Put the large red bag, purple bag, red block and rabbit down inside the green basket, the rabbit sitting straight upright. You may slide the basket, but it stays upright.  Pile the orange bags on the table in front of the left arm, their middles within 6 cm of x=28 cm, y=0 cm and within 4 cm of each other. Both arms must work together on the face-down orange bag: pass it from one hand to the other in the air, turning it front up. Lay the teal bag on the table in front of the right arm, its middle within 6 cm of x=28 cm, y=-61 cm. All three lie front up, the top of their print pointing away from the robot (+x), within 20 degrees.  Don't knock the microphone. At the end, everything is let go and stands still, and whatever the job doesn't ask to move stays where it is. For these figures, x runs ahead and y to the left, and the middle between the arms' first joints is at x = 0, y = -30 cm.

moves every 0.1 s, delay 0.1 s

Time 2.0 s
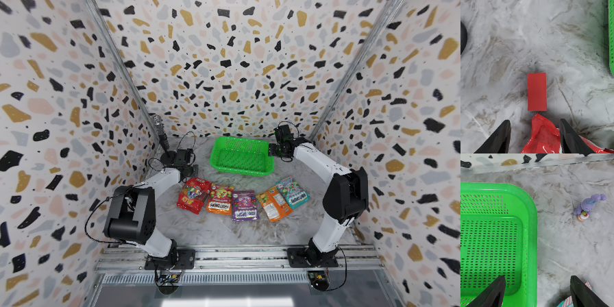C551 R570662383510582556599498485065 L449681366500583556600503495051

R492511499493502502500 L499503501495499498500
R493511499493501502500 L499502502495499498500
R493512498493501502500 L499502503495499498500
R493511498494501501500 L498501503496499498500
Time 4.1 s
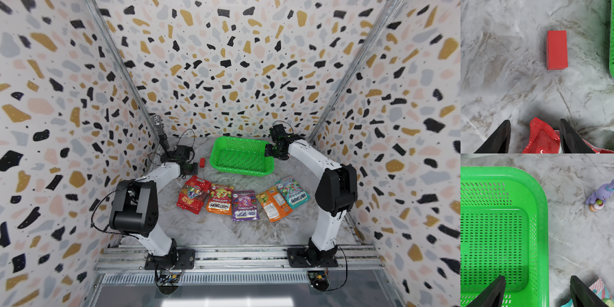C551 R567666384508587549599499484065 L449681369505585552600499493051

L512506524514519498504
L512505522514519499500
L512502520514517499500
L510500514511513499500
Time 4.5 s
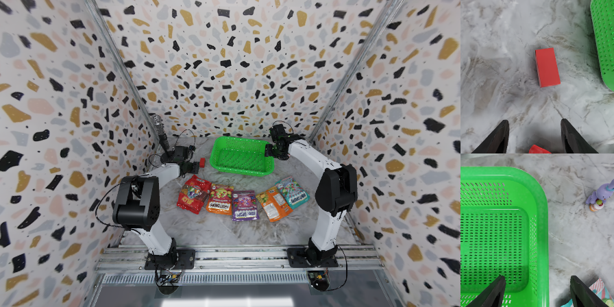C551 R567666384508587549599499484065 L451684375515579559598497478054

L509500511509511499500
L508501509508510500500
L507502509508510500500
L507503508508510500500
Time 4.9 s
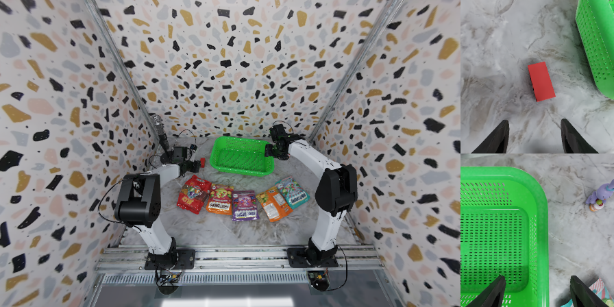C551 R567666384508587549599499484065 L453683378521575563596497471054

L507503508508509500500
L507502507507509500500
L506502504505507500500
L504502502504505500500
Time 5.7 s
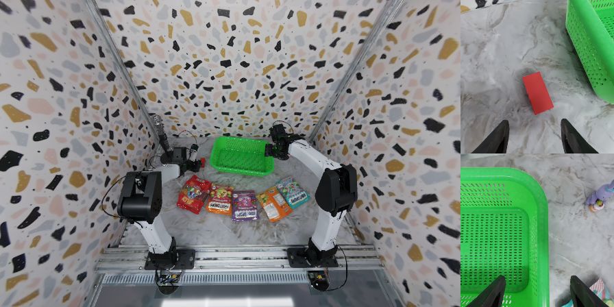C551 R567666384508587549599500484065 L454684381527570566593498463054

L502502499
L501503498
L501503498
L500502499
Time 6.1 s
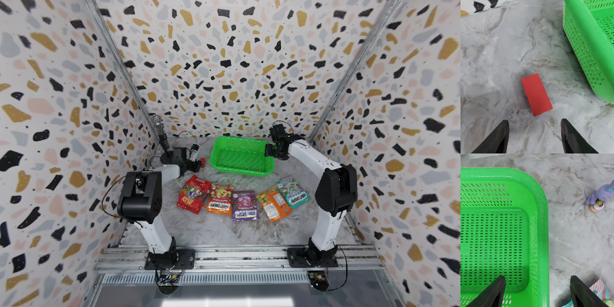C551 R567666384508587549599500484065 L455684381528569566592499461054

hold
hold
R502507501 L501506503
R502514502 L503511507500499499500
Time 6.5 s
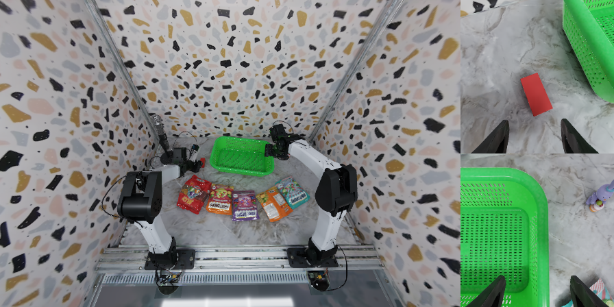C551 R566666384508587549599500484065 L455684382529569566592500461054

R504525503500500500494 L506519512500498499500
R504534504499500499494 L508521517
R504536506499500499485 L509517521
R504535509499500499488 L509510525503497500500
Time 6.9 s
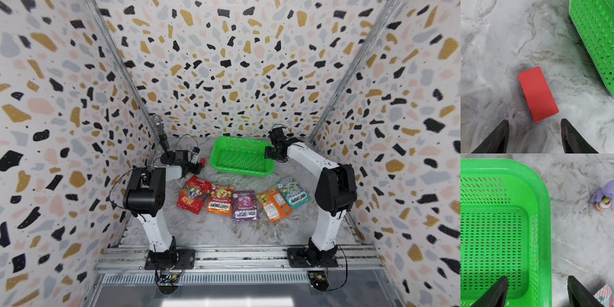C551 R566672384508587549599500484056 L455693383529571564592498461054

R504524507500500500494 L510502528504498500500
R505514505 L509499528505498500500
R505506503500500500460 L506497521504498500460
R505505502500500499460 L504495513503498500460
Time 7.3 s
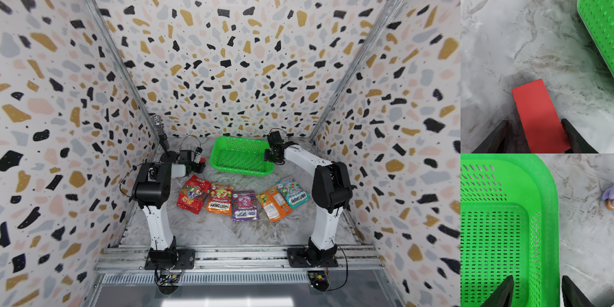C551 R566678386508587549599500484029 L457698389528570565592499461037

R505505501499500499472 L504494507502498500464
R504505500499500499483 L504494506501498500472
R504505500499500499483 L504493506501498500472
R504505500499500499483 L504494506501498500472
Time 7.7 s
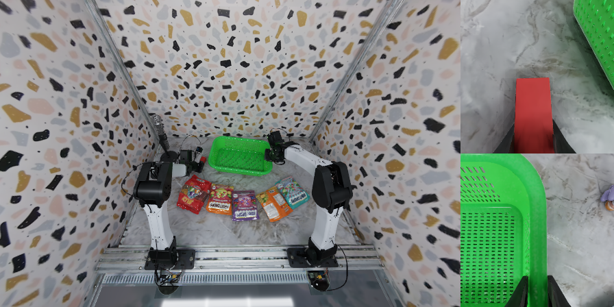C551 R566678386508587549599500484018 L457698390528570566593499462029

R505505505499498499490 L504494506
R507505511499497499490 L502496504
R509504520499494499490 L500498502
R511504527499492499490 L499501499
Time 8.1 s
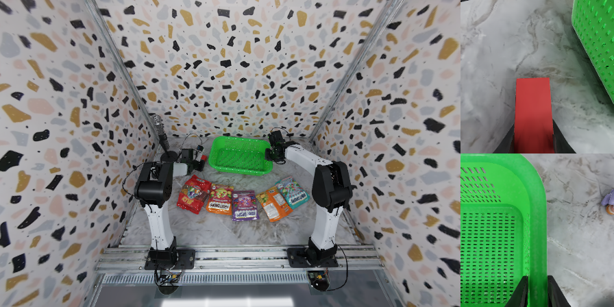C551 R567678389506586550599501488018 L458696392527569567593499463029

R512504529499490499490 L499502499
R512504528498490499490 L499502499
R511504527497489498490 L500501499
R510504526497489498490
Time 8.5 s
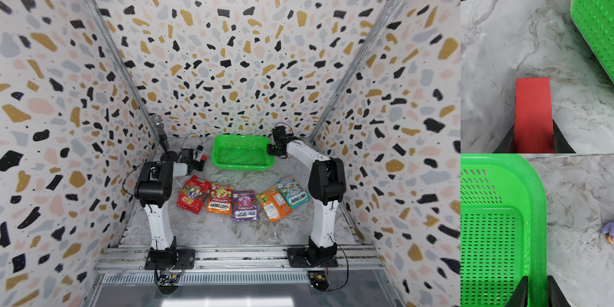C551 R571678401500585552600501497018 L458697391527570567593499463029

R510504525496488498490
R511504523496488498490
R508504512496491498490
R506505501495495498490
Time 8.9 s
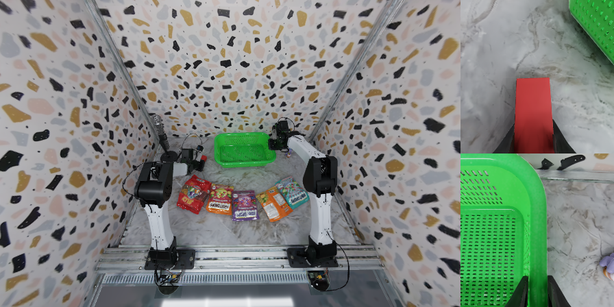C551 R573678411494585553600502508018 L458697391527570566593499463029

R503505493495498498530
R502505492495498498530
R501504492495499498525
R501501494497500499500
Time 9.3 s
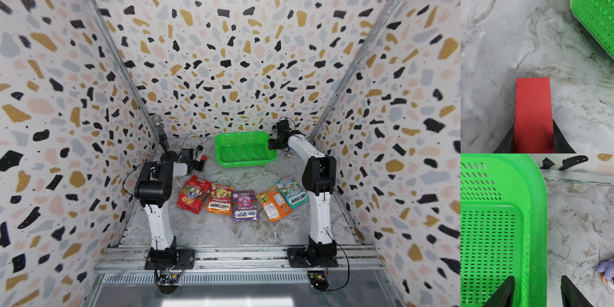C551 R574679410494586551599501510046 L458697391527570566593499463029

R500498497
R499495500
R499495501
R499484499501500500505
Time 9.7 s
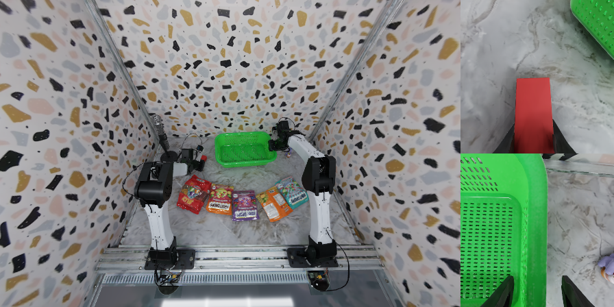C551 R574680409495588548599500510047 L458697391527570566593499463029

R499477497501500500505
R499472495
R499478495
R499478494501500500505
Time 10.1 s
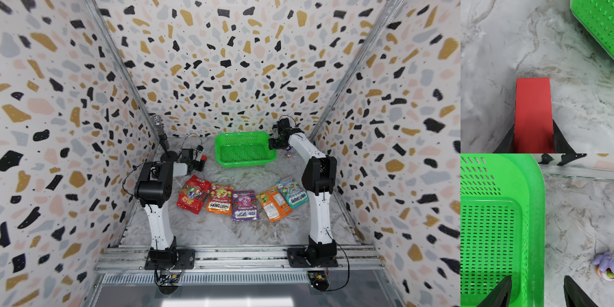C551 R574677408495588548599500510052 L458697391527570566593499463029

R499474494502500501505
R499470496503500501500
R498469496504500501500
R499468497504500501500
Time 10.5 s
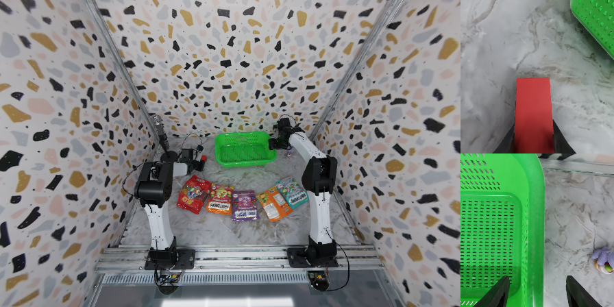C551 R575676407496589546599500510056 L458697391527570566593499463029

R499468497504500501500
R498467497504500501500
R498468497504500501500
R498473497504500501500
